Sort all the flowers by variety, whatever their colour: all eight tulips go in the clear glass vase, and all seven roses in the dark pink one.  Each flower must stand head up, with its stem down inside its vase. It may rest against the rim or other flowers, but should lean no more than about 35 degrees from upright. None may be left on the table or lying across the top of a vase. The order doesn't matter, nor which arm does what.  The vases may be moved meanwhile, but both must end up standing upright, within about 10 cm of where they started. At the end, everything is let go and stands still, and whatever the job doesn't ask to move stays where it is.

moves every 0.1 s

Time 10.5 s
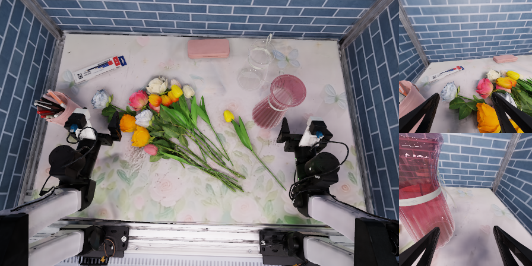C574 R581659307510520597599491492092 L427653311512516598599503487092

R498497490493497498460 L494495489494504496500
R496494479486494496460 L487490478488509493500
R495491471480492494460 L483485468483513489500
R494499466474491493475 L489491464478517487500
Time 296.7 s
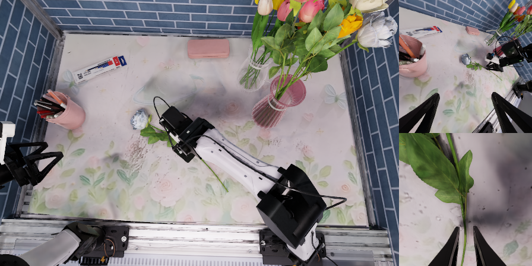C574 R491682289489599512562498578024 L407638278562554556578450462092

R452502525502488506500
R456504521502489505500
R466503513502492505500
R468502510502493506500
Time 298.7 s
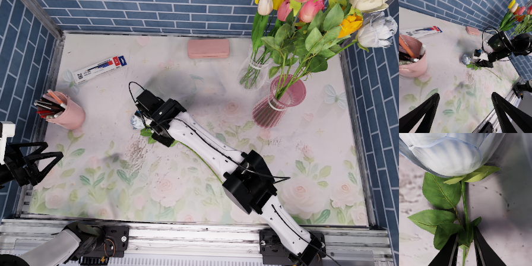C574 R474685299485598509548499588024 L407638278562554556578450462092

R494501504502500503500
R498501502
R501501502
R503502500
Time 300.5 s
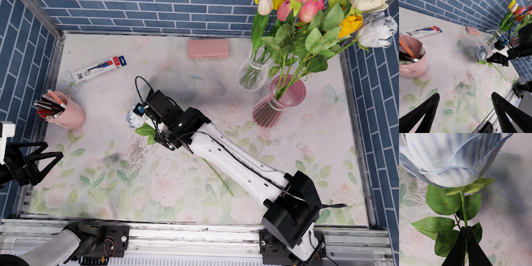C574 R476662296466591524548495588004 L407638278562554556578450462092

R504428500516501516497
R503421501518502519497
R509421506519507516497
R521420507520513513497
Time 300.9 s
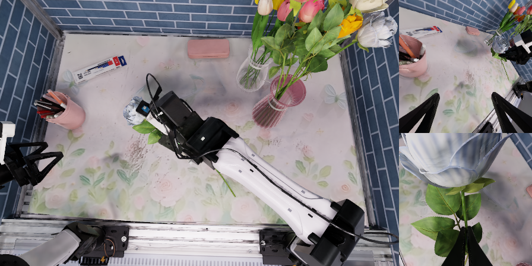C574 R480646294457583536550489586004 L407638278562554556578450462092

R526414513522518512497
R519431513518516510497
R524436513517518508497
R528439514517521507497
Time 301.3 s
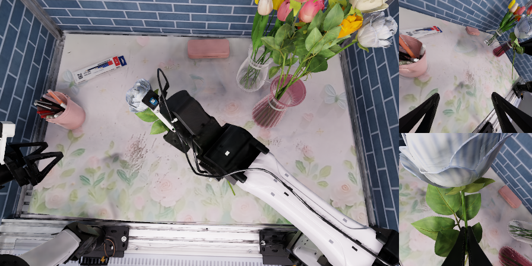C574 R486630297459574554562479576004 L407638278562554556578450462092

R535431514519524507497
R540420514521526508497
R532431511518520508497
R533428511518521509497
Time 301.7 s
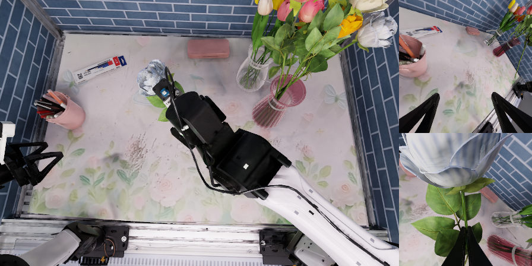C574 R494617300469565570574470560004 L407638278562554556578450462092

R538427512519522509497
R544420512521525509497
R537429509518520509497
R542426508519521510497
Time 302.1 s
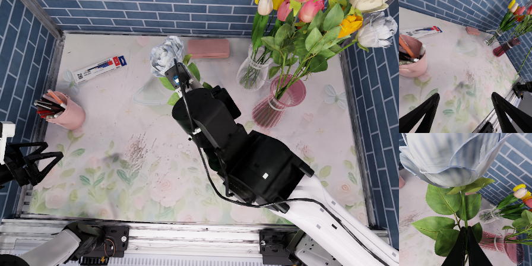C574 R502605303481555582583464543004 L407638278562554556578450462092

R547426509519523509497
R541438507516519508497
R547433507518521509497
R556431509519523509497
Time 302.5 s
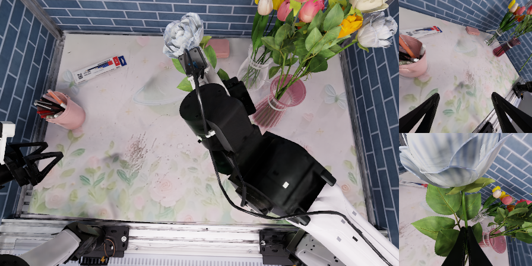C574 R509594305492545589588461527004 L407638278562554556578450462092

R549438507517520509497
R556432507519521510497
R562428506521523510497
R553436505519519509497
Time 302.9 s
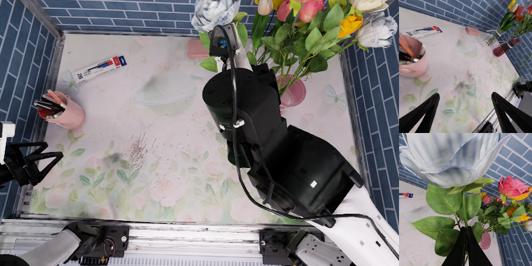C574 R522584309507535593591460508004 L407638278562554556578450462092

R559432506521520510497
R544443500517515509497
R554437502519518509497
R563431503521520509497
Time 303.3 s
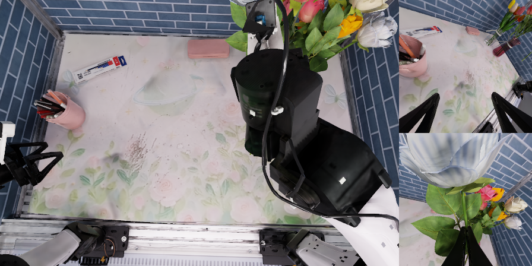C574 R532575313519526595592461492004 L407638278562554556578450462092

R555439501519517508497
R561437500521519508497
R564433499522519508497
R553440496520515508497
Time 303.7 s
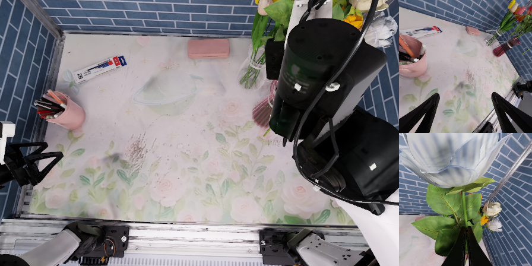C574 R547566317534516593590464474004 L407638278562554556578450462092

R560435497522518508497
R554442498520516508497
R553446500520515507497
R549454502518514507497
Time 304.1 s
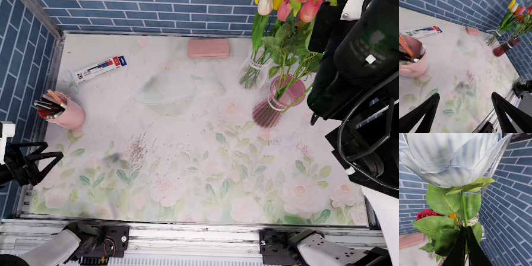C574 R562555320546505589586471457004 L407638278562554556578450462092

R535466501514511505497
R526474502512508504497
R522478502511506504497
R521479501511505504497
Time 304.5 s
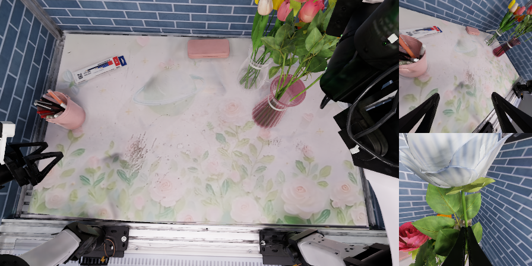C574 R568553323552501585583474450004 L407638278562554556578450462092

R518481501510504504497
R515484501509503504497
R513487502508503503497
R513488502507502503497
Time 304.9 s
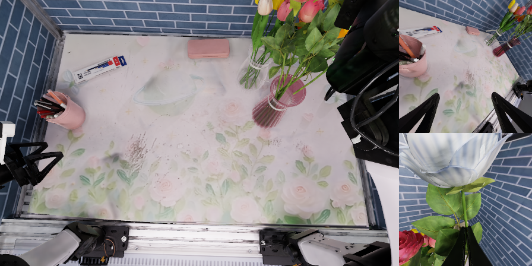C574 R572552325555499584581476447004 L407638278562554556578450462092

R512488502507502503497
R511488501507502503497
R509486498507502503497
R508485496507501503497
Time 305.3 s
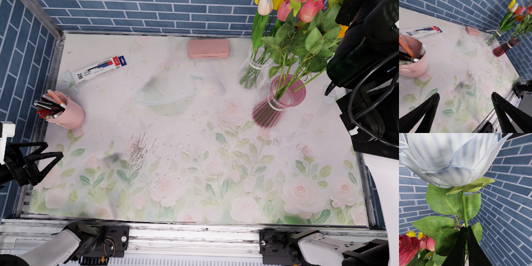C574 R573553327555499583581476446004 L407638278562554556578450462092

R508485494507501503497
R508485494507501503497
R508485494507502503497
R508484493507502503497
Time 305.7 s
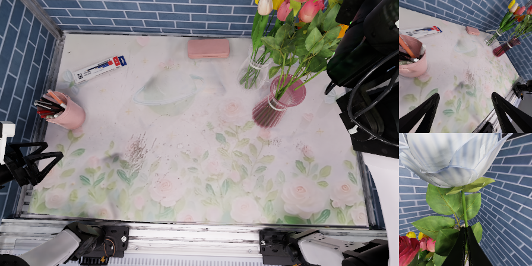C574 R573553327555498583581477446004 L407638278562554556578450462092

R507485493506501502497
R506488493505501502497
R504490493503501501497
R502492494
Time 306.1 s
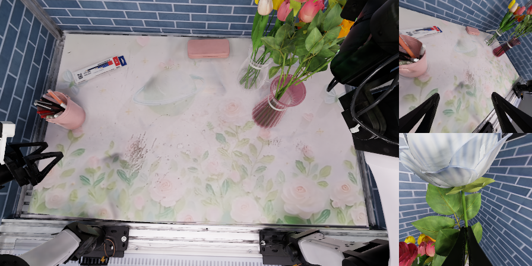C574 R574551327556496583581480444004 L407638278562554556578450462092

R502493494
R502493494
R502494494
R501495496
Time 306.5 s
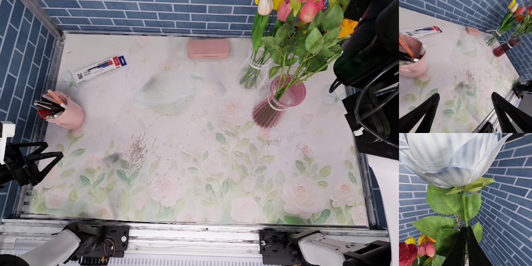C574 R575549326556495583581481444004 L407638278562554556578450462092

R500498498
hold
R499503502
R499504502
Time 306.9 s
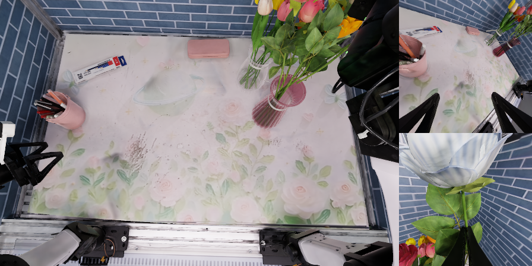C574 R575548325556495583581482444004 L407638278562554556578450462092

R499504502
R498503502
R499503502
R499502502
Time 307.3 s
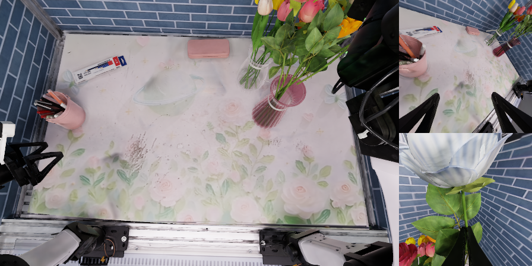C574 R575549325556495583581481444004 L407638278562554556578450462092

R500502502
R499502502
R499502502
R499512502
R499521502
R498534502
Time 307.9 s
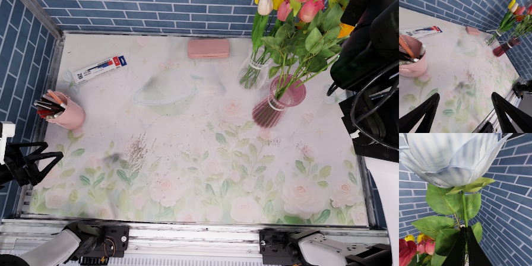C574 R574554326556497583581479445004 L407638278562554556578450462092

R498537500
R499533497504500502497
R499529495507500503497
R499526494508500503497
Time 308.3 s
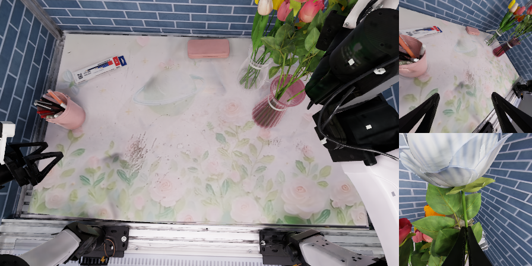C574 R574570327556500583580475446004 L407638278562554556578450462092

R497527494508500503497
R495527495507500503497
R492528495507500503497
R492529494507501503497
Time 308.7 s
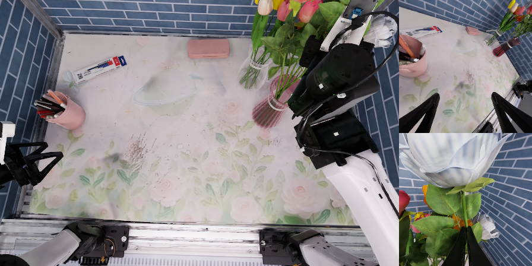C574 R572583327556499583581476446004 L407638278562554556578450462092

R492530493507501503497
R492529493507501503497
R492528493507501504497
R491529493507501504497
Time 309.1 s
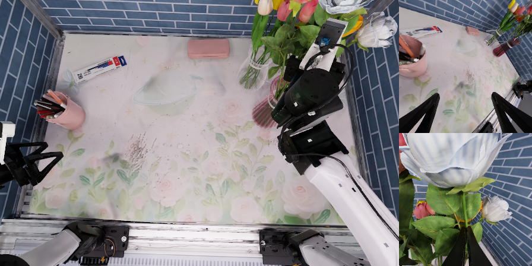C574 R569595326556499583580475446004 L407638278562554556578450462092

R490531495507501504497
R491530496506501504497
R492530499505501503497
R493523499504501503497
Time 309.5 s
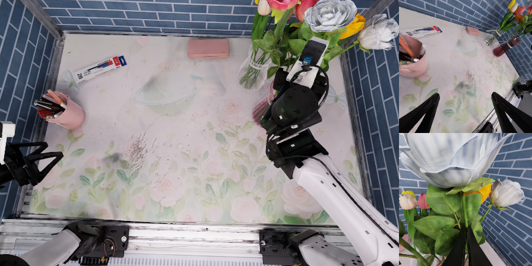C574 R567604325556497583580478445004 L407638278562554556578450462092

R495517498504501503497
R497510498503501503525
R498508498503500502525
R498508499502500502518
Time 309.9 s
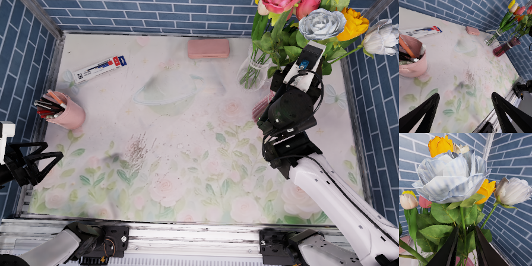C574 R566604325556495582580481444028 L407638278562554556578450462092

R498510499
R497511500
R497512500
R490509487
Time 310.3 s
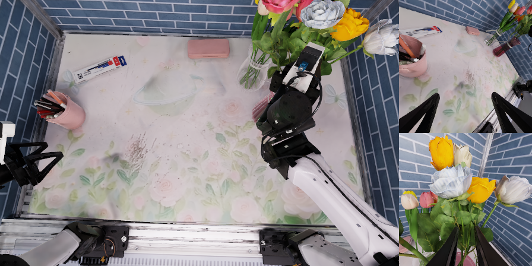C574 R566606325556495583581481444028 L407638278562554556578450462092

R483504474
R481497468
R484484462503501503500
R489476459505503504500
